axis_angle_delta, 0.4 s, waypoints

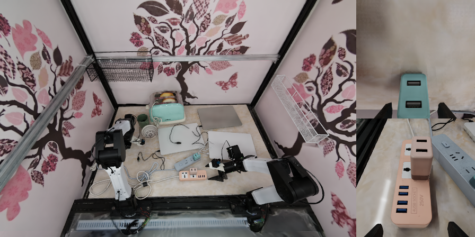R 167 -115 42, -5 86 -51, 100 6 0, 71. L 356 412 37, -2 40 -92, -100 -5 0, 48. Camera -123 63 877, 64 -1 -77, -2 -100 -1

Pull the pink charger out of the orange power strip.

right position: 0.0 0.0 0.0; gripper: 7.2
left position: -1.1 -2.1 4.5; rotation: -0.98 0.20 -0.02 8.3; gripper: 4.9
